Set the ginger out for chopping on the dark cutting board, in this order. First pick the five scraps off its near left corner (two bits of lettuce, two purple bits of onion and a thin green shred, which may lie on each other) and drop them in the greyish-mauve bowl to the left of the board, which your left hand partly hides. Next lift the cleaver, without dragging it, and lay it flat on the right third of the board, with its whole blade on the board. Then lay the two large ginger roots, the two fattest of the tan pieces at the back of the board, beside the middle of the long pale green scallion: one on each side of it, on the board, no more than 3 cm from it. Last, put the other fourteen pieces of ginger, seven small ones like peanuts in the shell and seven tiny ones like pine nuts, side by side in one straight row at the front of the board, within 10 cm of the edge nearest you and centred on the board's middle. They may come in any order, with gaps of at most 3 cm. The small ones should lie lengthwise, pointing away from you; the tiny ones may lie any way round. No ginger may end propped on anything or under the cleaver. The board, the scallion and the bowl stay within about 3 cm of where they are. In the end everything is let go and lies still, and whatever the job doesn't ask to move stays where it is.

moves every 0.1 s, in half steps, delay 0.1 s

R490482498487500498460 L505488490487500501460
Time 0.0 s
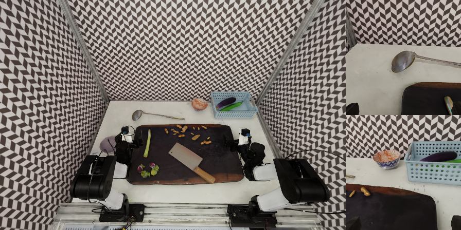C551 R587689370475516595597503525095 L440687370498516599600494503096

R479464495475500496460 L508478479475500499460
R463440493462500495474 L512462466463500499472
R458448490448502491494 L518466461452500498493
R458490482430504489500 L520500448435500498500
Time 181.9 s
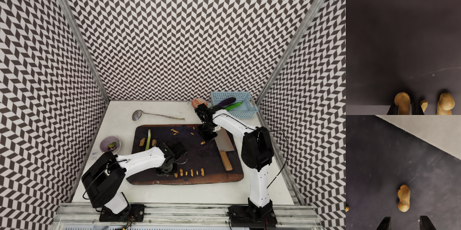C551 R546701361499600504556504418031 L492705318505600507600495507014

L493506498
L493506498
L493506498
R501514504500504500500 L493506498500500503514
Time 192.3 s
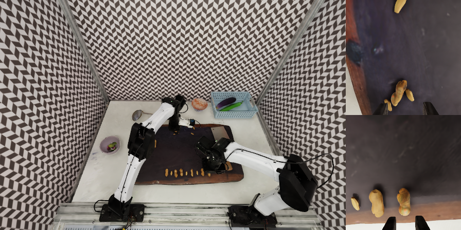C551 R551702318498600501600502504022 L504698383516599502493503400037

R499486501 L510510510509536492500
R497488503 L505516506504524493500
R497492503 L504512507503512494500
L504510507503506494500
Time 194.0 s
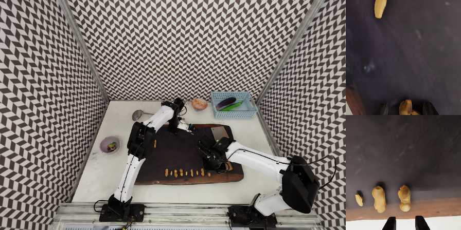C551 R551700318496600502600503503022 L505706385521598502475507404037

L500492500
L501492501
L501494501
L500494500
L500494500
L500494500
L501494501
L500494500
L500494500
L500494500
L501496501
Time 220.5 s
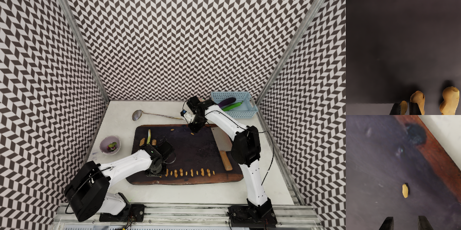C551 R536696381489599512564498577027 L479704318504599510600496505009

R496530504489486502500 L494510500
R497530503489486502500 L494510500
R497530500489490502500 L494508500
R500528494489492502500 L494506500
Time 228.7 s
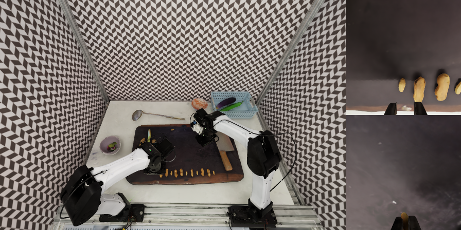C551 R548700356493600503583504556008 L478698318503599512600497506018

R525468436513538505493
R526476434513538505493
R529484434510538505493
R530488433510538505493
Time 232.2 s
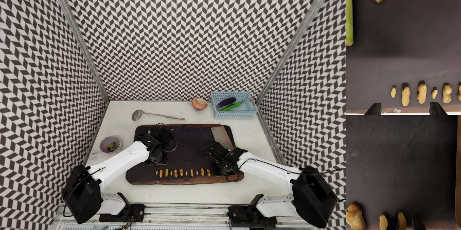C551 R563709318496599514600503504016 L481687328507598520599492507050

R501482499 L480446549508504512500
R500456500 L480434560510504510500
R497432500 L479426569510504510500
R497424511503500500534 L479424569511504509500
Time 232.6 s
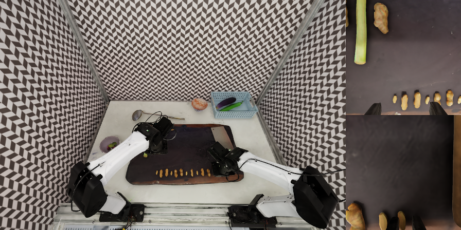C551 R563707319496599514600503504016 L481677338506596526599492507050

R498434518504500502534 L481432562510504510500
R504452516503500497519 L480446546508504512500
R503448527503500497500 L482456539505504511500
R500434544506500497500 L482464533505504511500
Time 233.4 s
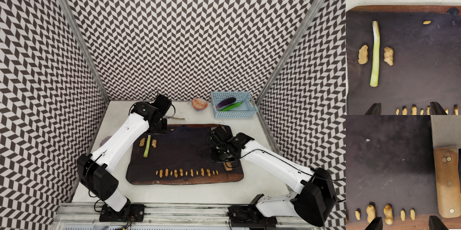C551 R559689331494597524600505503050 L480660353505593535600493505050

R503432550504496496500 L486502502498500507500
R503432550504496496500 L489502502
R501434548504496496500 L489500502
R503436547504496496500 L491500503
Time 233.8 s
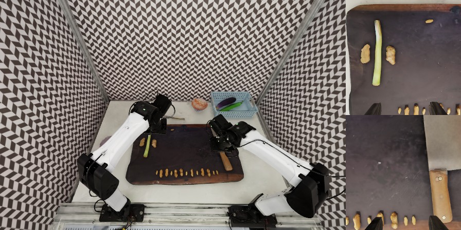C551 R558679341494596529600505503050 L480660353504594534600495505050

R504442543503496494500 L493498504
R504448537503496494500 L497498503
R505456528502496496500 L499500501
R508468517
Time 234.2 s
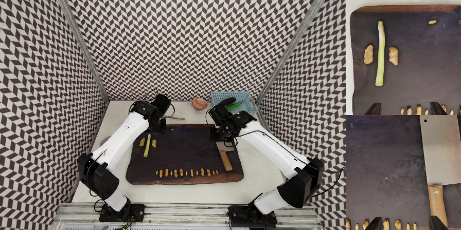C551 R557670349494594533600505503050 L479660354502594535600496505050

R508472514499498496500
R507474513500498497500
R505476514
R507476513500498497500
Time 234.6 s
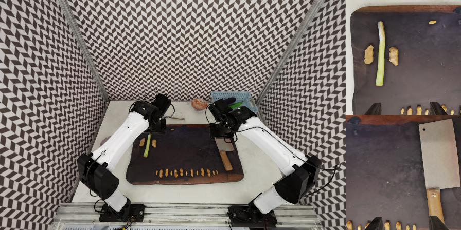C551 R556667352495594534600504504050 L478660354502594535600496505050

R507478513502498496500
R505478511
R505478511501498499500
R504480510
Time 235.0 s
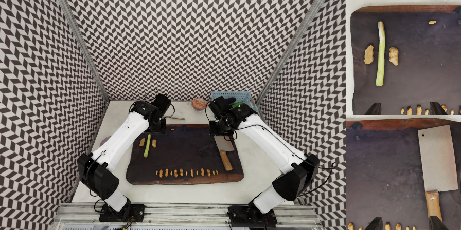C551 R556665354495594535600504503050 L478660354502594535600496505050

R505484506
R506490503
R506492503
R506492503
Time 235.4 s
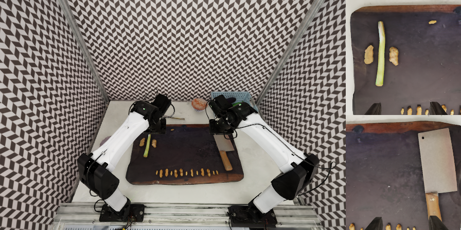C551 R556664354495593536600504504050 L478660354502594535600496505050

R504492502
R501494499
hold
hold
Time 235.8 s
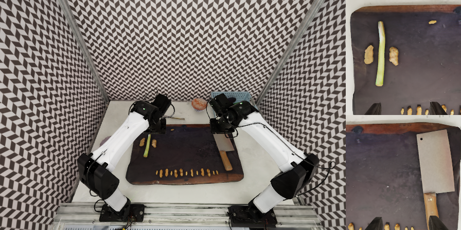C551 R557663355496593535600503504050 L478660354502594535600496505050

hold
hold
hold
L505510509499512501479
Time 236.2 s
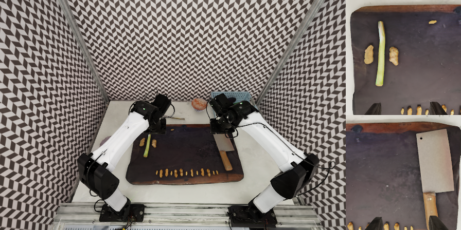C551 R557663355496594535600503504050 L478660354502594535600496505050

L509518516496526504479
L519536532493540507487
L527552543490548507500
L535560552489552505500
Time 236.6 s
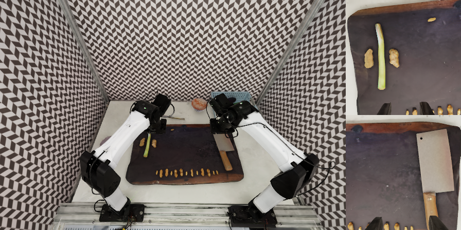C551 R557663355496594535600503504050 L479663356502595532600500494030

L539556554491556503500
L542548557494558500500
L543540561497558497500
L545536562499558496500
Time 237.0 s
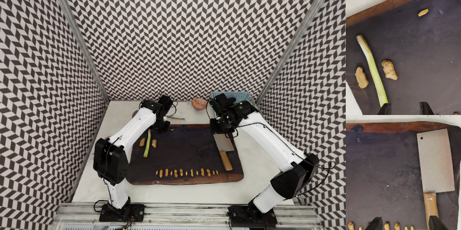C551 R557663355496594535600503505050 L482675363505597522595502470029

L543540561499558496500
L543544558499560496500
L543544558499560496500
L543544558497560494500
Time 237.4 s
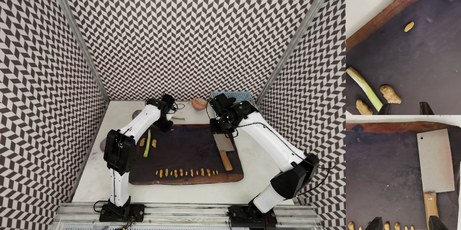C551 R557663355496594535600503505050 L486683372509598517584502446029

L541542555499556493500
L533528541499544493500
L529524531499538493500
L527516529500534492500
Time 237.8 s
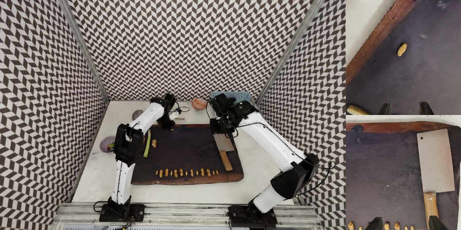C551 R557663355496594535600503505050 L490691380512598512569500428029

L526518528499532493500
L523520525497528494500
L518514516497522494500
L517510512497520494500
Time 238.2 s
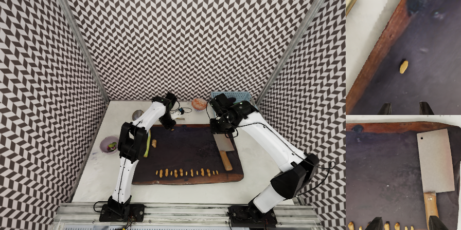C551 R557663355496594535600503505050 L492695384515598511558500419029

L515508508497520494500
L515508510496520493500
L514512509495520494500
L514514509495520494500
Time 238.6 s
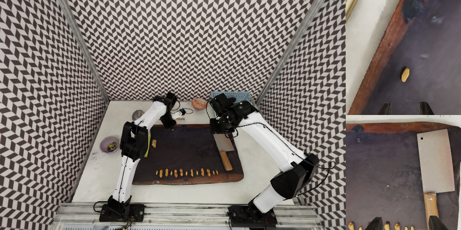C551 R557663355495594535600503505050 L493696387517598510551500414029

L513510505495516494500
L513506499495512494500
L510502496495508494500
L509500497496504496500
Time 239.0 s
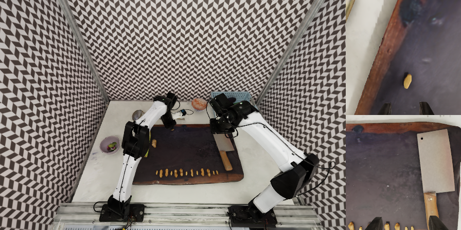C551 R557663355495594535600503505050 L494698388517598508546500411029

L509500497497504494500
L509500497497502494500
L507500499496502496500
L506500500
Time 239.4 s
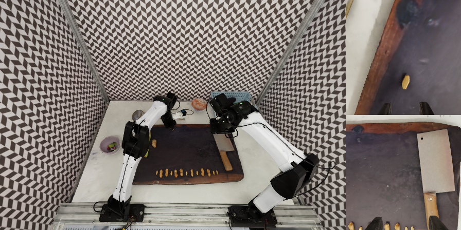C551 R557663355495594535600503505050 L495698388519598507544498410029

hold
L499502496
L499500496
hold
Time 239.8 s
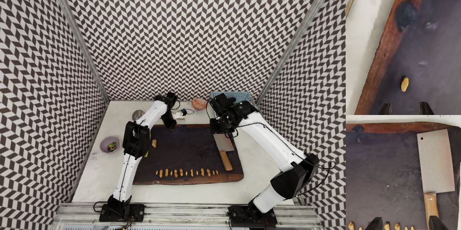C551 R557663355495594535600503505050 L495698388520598506544497410029

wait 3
L504508502
L508516506
L510522507500498500500
L512528507
L511526509
L510524507
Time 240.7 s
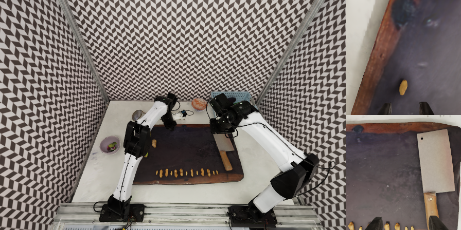C551 R557663355495594535600503505050 L495701388519598504544495410029

L507526504
L507530502
L508528503
L508526503
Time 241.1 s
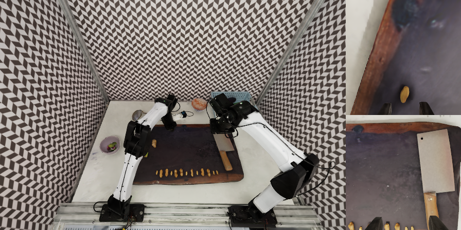C551 R557663355495594535600503505050 L495703388519598505544496410029

L508522503
L507518502
L507514502
L507512502
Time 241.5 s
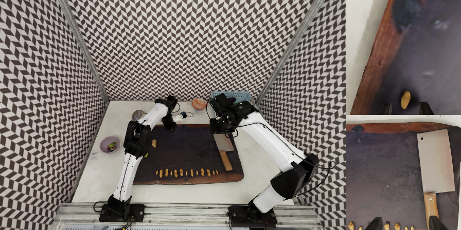C551 R557663355495594535600503505050 L495705388519598505544496410029

L506512500
L506512500
L504512499
L501510499
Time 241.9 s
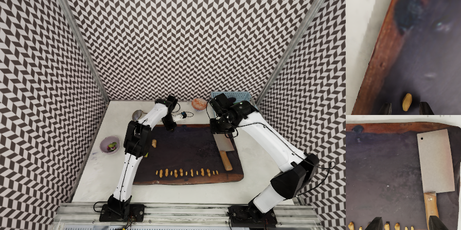C551 R557663355495594535600503505050 L496706389520598506544496410029

L500504500
hold
hold
hold
L501498501503498500471
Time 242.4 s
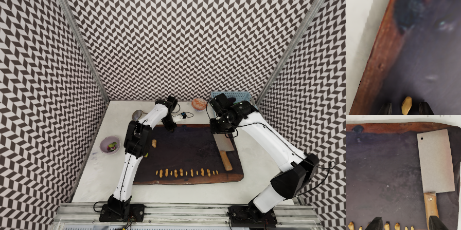C551 R557663355495594535600503505050 L496707389520598505545496411029

L501500501503498500471
L501500499500500500488
L499500496500500500492
L499500496500500500492
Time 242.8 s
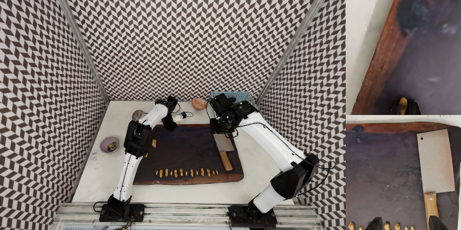C551 R557663355495594535600503505050 L496707389520598506546496411009

L499500496500500500492
L499490496
L499482496
L499460496
L500440497
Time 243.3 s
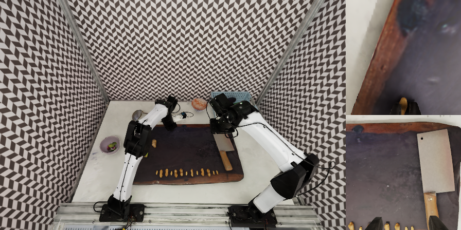C551 R557663355495594535600503505050 L496707389520598506546496411009

L495434483501488501492
L490440466500476503492
L478448436497466503492
L474438423501462501492
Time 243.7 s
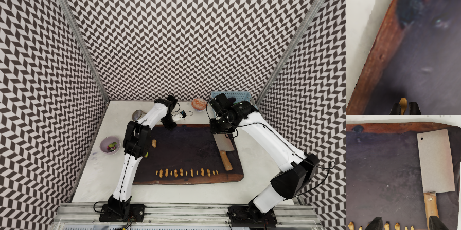C551 R557663355495594535600503505050 L494704385518598504552494415009

L479432440510464499492
L482434448514462498492
L482444448514460498492
L482456451513464499492
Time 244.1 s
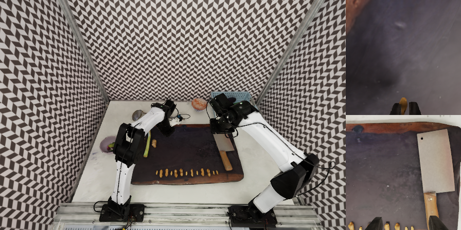C551 R557663355495594535600503505050 L490699371515599504566493425009

L480458447511464500492
L481460444513462499492
L480464450513464499492
L479466446513462499492
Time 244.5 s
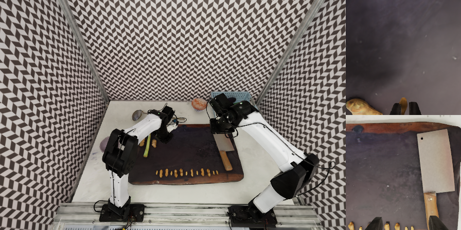C551 R557663355495594535600503505050 L487698359513599506578494438009

L478468444513460499492
L478472450511464500492
L476474445510462499492
L475478441513460499492
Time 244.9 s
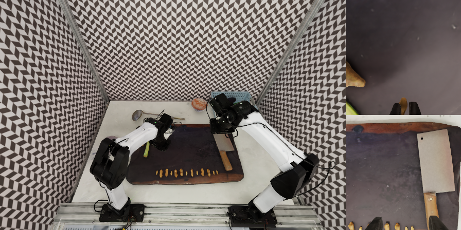C551 R557663355495594535600503505050 L483696348511599509588495452009

L475484444510464499492
L474484443511462500492
L474488443513460499492
L473492445511464500492
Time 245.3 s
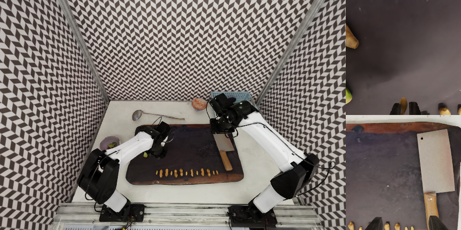C551 R557663355495594535600503505050 L480697336509599512595495468009

L472494444511462500492
L472496444511458500492
L472500447511462500492
L473502448511460500492
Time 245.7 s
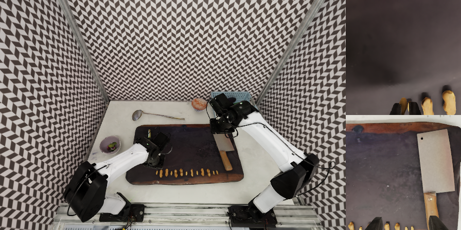C551 R557663355495594535600503505050 L476699325506599514599496484009

L473506454513456499492
R514512474494500500490 L480514472511466500492
R526522451489500500490 L488514493511476500492
R533530433483500499494 L494514511511486500492
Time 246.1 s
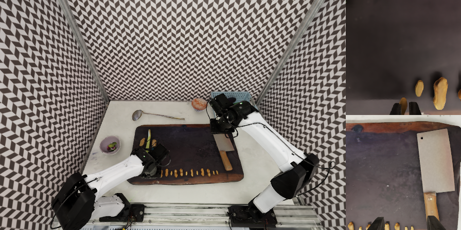C551 R558664354496594534600503504043 L473703315503599516600497501009

R527514444487498501500 L500506514510492499492
R523508448490498501500 L498504513508496500492
R520512451490498501500 L498502513507498502492
R521516450487498501500 L497502511507500502492
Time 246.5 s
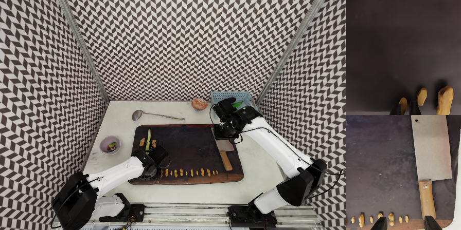C551 R561667347496596529600503504041 L473705316504598518600495505009

R520514454489498500500 L495500510506500503492
R517510460490498501500 L494498508506500503492
R515510464490498501500 L494498508506500503492
R514508465492498500500 L494498508506500503492
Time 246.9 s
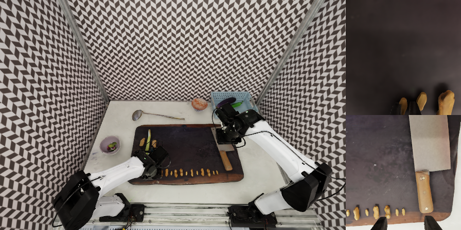C551 R564669342496597525600503503041 L474706316504598518600495505009

R515508467492498500500 L494498508506500503492
R514508465492498500500 L494498508506500503492
R512506466493498501500 L493500507506500503492
R511504473494498500500 L491500505504500504492
